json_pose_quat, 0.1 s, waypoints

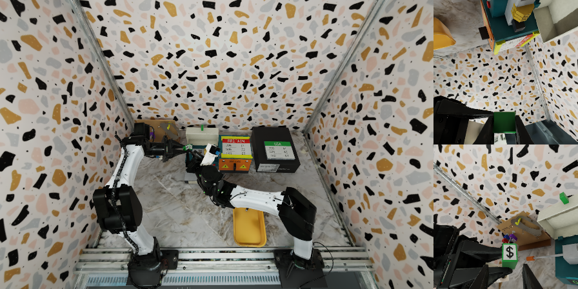R 355 149 289, 89 45 3, 33 -61 -72, 36. L 385 191 271, 25 -91 -34, 94 15 29, 22. Camera -100 59 905, 63 -2 -78, -1 -100 2
{"right": {"position": [0.355, 0.149, 0.289], "rotation": [0.426, -0.686, 0.118, -0.578], "gripper": 0.036}, "left": {"position": [0.385, 0.191, 0.271], "rotation": [0.506, 0.592, 0.566, -0.271], "gripper": 0.022}}

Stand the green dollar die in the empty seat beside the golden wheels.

{"right": {"position": [0.365, 0.151, 0.286], "rotation": [0.421, -0.690, 0.113, -0.578]}, "left": {"position": [0.385, 0.192, 0.269], "rotation": [0.508, 0.593, 0.565, -0.266], "gripper": 0.016}}
